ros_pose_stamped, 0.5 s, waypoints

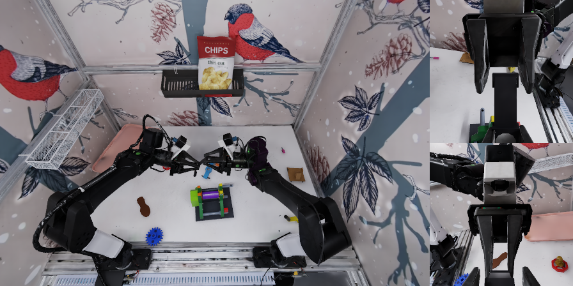R 275 -28 310, 6 100 0, 98 -6 -20, 32. L 270 16 278, -10 -96 -26, -98 5 19, 21. Camera -127 -58 881, 64 0 -77, -1 -100 -1
right_pose: {position: {x: 0.2746, y: -0.0278, z: 0.3095}, orientation: {x: -0.560, y: -0.430, z: -0.464, w: 0.535}}
right_gripper: {position: 0.0322}
left_pose: {position: {x: 0.2705, y: 0.0156, z: 0.2779}, orientation: {x: 0.585, y: -0.535, z: 0.362, w: 0.490}}
left_gripper: {position: 0.0208}

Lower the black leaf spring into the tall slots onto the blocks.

right_pose: {position: {x: 0.2695, y: -0.0609, z: 0.3061}, orientation: {x: -0.559, y: -0.438, z: -0.479, w: 0.516}}
right_gripper: {position: 0.0321}
left_pose: {position: {x: 0.2702, y: 0.0149, z: 0.2801}, orientation: {x: 0.583, y: -0.534, z: 0.364, w: 0.492}}
left_gripper: {position: 0.0000}
